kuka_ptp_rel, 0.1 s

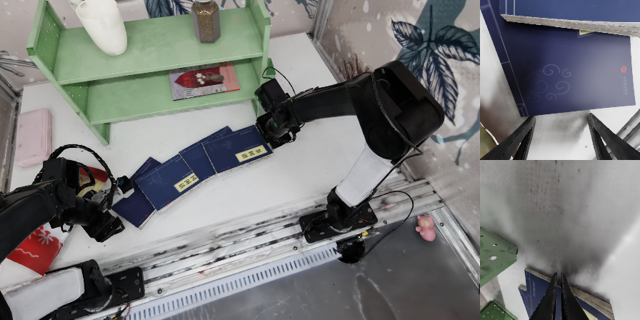R joints 18 92 42 -17 2 93, 310 -214 13, 36 7 -93, -90 -23 -37, 4. L joints -2 70 27 -39 11 57, 177 269 13, 10 -19 -98, -86 -50 0, 76. Camera -126 7 714, 47 -15 -87, -29 -96 0

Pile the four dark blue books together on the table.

R: PTP_REL {A1 1.48, A2 0.37, A3 0.17, A4 0.25, A5 0.66, A6 1.41}
R: GRIP(3.7)
L: GRIP(75.8)
